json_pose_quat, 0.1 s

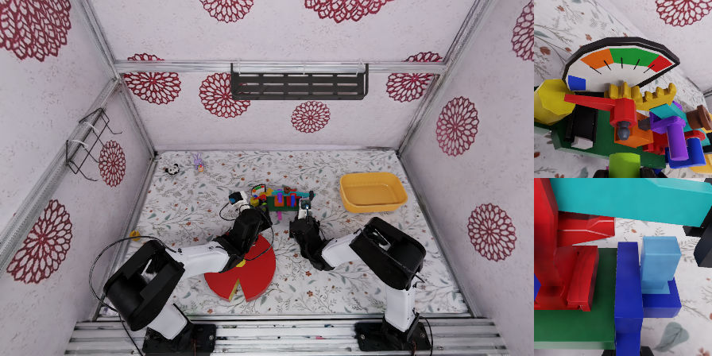R 384 -72 46, 92 2 -40, 2 -100 0, 12. L 355 66 132, 86 -34 -37, 1 -72 69, 18. Camera -129 61 885, 64 -1 -77, -1 -100 0
{"right": {"position": [0.384, -0.072, 0.046], "rotation": [0.007, -0.836, -0.006, -0.548], "gripper": 0.012}, "left": {"position": [0.355, 0.066, 0.132], "rotation": [0.320, 0.806, 0.192, 0.460], "gripper": 0.018}}

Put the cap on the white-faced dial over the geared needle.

{"right": {"gripper": 0.000}, "left": {"position": [0.355, 0.066, 0.136], "rotation": [0.321, 0.803, 0.193, 0.464], "gripper": 0.004}}
